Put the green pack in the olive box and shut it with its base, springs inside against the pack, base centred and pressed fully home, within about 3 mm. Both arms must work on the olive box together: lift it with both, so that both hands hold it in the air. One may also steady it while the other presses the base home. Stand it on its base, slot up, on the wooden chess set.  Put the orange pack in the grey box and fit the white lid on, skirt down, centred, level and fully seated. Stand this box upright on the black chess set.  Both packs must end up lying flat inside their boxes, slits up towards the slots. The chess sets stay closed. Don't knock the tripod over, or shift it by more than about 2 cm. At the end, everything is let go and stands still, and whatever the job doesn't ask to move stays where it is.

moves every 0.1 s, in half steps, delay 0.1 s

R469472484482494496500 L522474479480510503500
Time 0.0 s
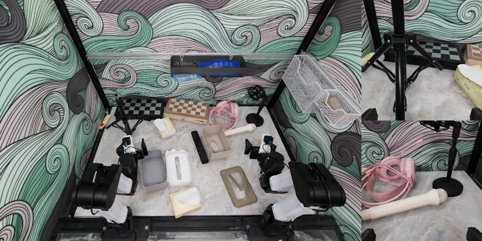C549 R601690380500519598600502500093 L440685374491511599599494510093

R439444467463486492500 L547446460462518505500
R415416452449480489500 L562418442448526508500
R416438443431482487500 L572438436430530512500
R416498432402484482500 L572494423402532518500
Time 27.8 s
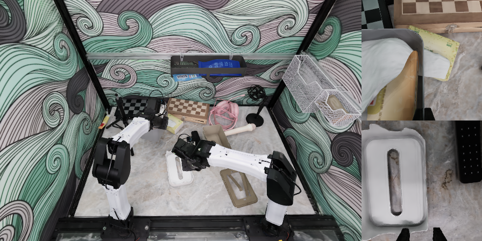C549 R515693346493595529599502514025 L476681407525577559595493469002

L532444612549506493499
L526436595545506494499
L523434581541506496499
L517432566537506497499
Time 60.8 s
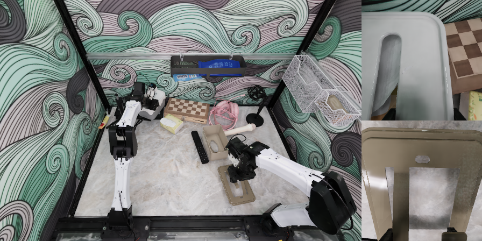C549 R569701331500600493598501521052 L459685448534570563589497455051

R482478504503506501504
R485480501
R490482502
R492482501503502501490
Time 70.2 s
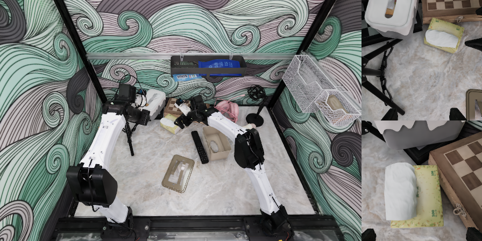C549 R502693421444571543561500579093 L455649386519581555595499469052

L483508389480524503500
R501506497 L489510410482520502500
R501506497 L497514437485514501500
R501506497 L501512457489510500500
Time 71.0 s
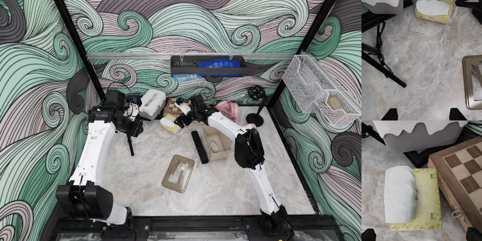C549 R502692422444570544561500579093 L451649371523586545591498458052

R501506497 L503500480
R501506497 L502502487
R501506497 L500504494
R501506497
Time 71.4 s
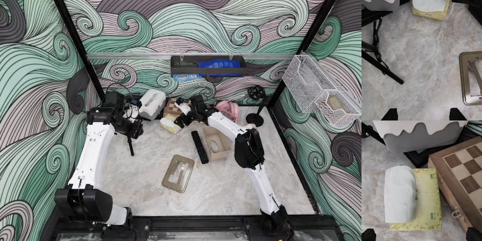C549 R502692422444570544561500579093 L451649369524587543590497457052

R501506497
R501506497
R501504497
hold
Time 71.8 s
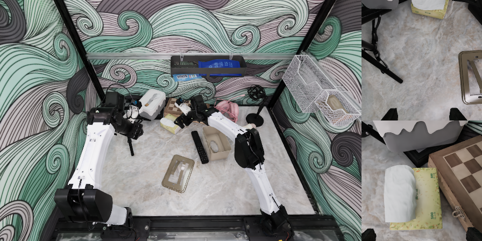C549 R502692422444570543561500579093 L451649368524587543590496457052

hold
hold
R482516504505500496500
R462530507510500492500
R452540515515500488500
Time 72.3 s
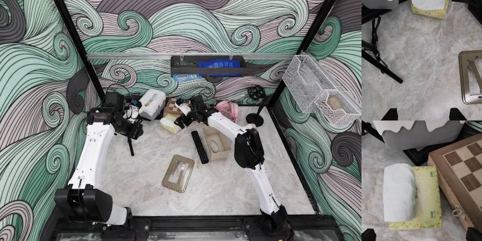C549 R502694422445571543562500579093 L451649368524587543590496457052

R439532520519498489500
R444514522523496494500
R454500527524498496500
R470496528519500500500
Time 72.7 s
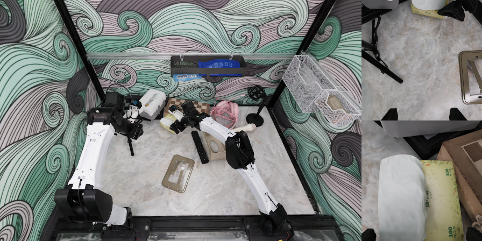C549 R495706422450574544560493580093 L451649368524587543590496458052

R475496530518500502500
R482498528514500503500
R485496524512500504500
R487488522511500507500
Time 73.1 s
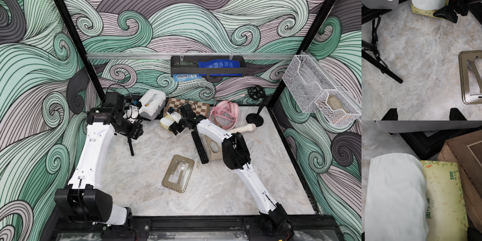C549 R493710425451574547560489579093 L451649368524587543590496458052

R492488520506500506500
R494488519503500509500
R493486517502500510500
R494488513498498511500
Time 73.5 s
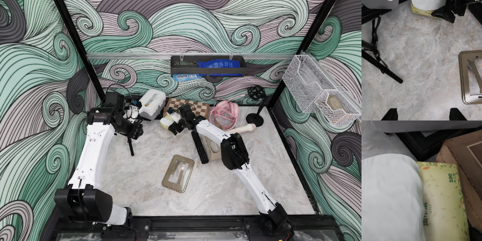C549 R493712426451573548560488579093 L451649368524587543590496458052

R494486513495498515500
R495488510493498515500
R496492508491500516500
R495494504489500517500
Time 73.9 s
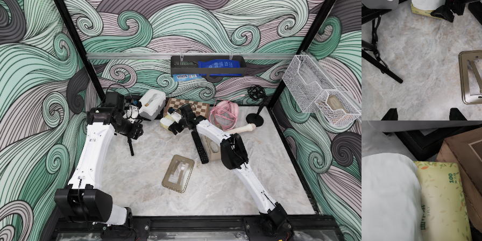C549 R492714427448572546560493580093 L451649368524587543590496458052

R493490505492500513500
R494484506495500510500
R494478506499498509500
R494476506501498508500
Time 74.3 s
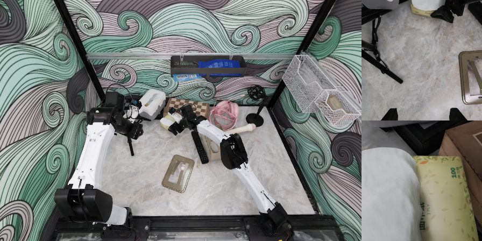C549 R492716427446573543561498579093 L451649368524587543590496458052

R496476506501500508500
R496476506503500508500
R496478508502500506500
R496478506
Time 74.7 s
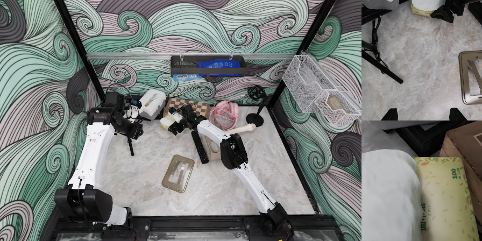C549 R492715427445573542560500580093 L451649369524587543590496458052

R496480506
R498494501
hold
hold
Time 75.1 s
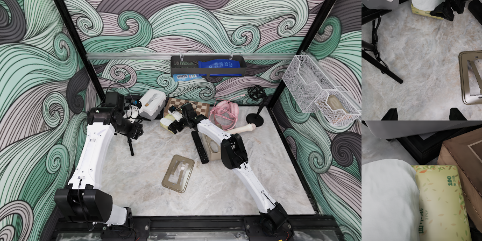C549 R492713428444571542560500580093 L451649369524587543590496458052

R500498500502500499478
R500498500502500499478
R501500502502500499487
R501500502502500499492
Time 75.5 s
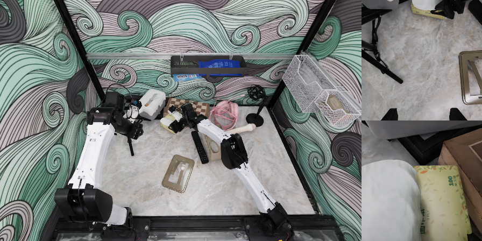C549 R492713428443571542560501580079 L451649369524587543590496458052

R495474498505500502492
R491446493508500504492
R493420488510500505490
R498392484511504507490
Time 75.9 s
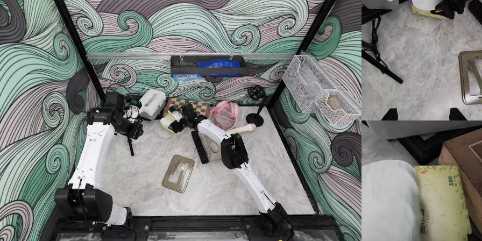C549 R492713427443571542560501580079 L451649369524587543590496458052

R505364473510508505490
R508338463508512505490
R509338442506522504490
R513356423501530502490
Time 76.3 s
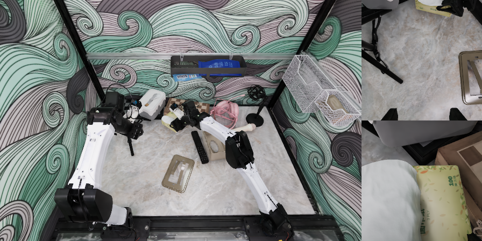C549 R495701423446571545564500577079 L451649369524587543590496458052

R514402397498544501490
R514438385498554501490
R515466376501566502490
R513468383506576506490
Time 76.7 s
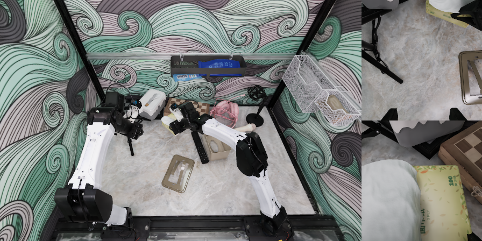C549 R496690404456575550576501565079 L451649369524587543590496458052

R517460389512584509490
R523452392515588512490
R533452390514590510490
R545462384511592507490
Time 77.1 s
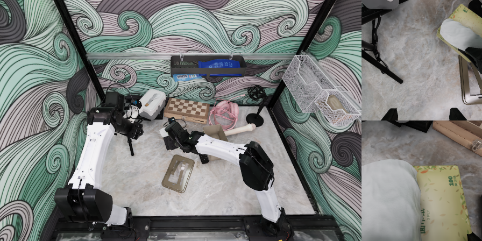C549 R494691381475575561593500537079 L451649369524587543590496458052

R555472380510594503490
R556472378509594501490
R556478390509586497490
R563500398507578489490
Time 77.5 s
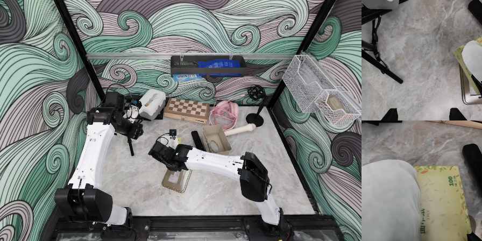C549 R492687359495574567600507500079 L451649369524587543590496458052

R574510422506564481490
R571502443508552480490
R563490469510534481490
R553482487510520481490
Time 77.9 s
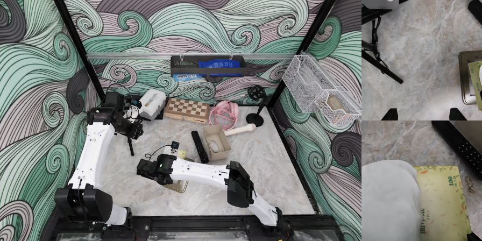C549 R494690346514576563595507471079 L451649369524587543590496458052

R542480498510510481490
R530480502511504483490
R525482504511502483490
R523484504510500481490
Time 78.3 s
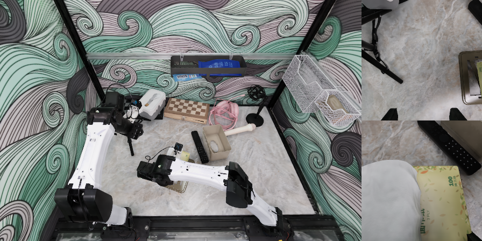C549 R497689344519576562593507464079 L451649369524587543590496458052

R520486503509498484490
R515490501506498487490
R512494498503498490490
R508498497502498493490
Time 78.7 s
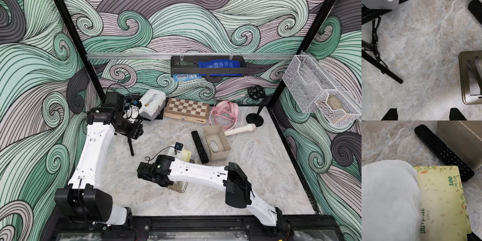C549 R499687345522572565593503464079 L451649369524587543590496458052

hold
hold
hold
R500504500
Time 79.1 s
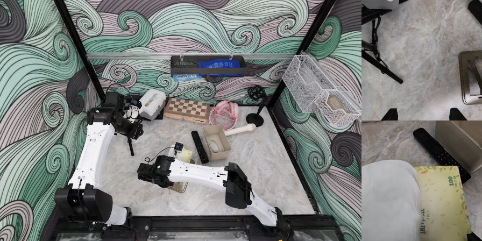C549 R500687345524571566594501465079 L451649369524587543590496458052

R500504500
R500504500
R500504500
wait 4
R494526502
R491550503
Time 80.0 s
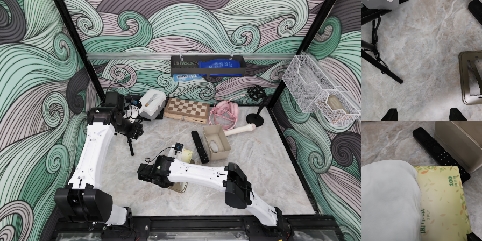C549 R500687345524571566594501465079 L451649369524587543590496458052

R491566503
R486572503
R486568503
R486564503500500506490
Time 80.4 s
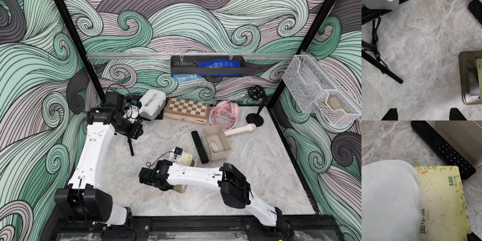C549 R500697345526571566594499465079 L451649369524587543590496458052

R486558503500500506490
R488554502500500506490
R488548502
R490544502
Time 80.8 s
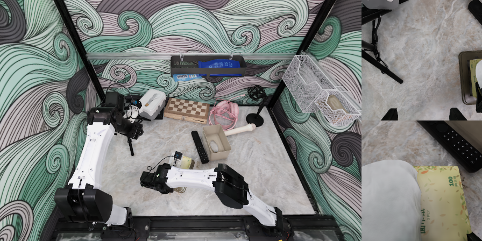C549 R500706345525571566594500465079 L451649369524587543590496458052

R490530502
R492518501
R494510500499500503515
R496506501499500503515
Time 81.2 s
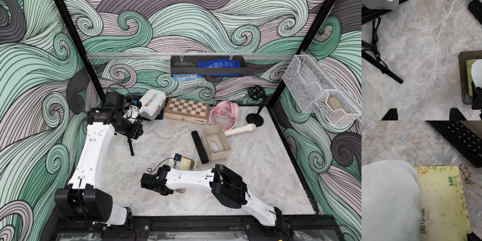C549 R499710345524571566594501465081 L451649369524587543590496458052

R498506501498500501511
R500506500
R502506499
R502506499
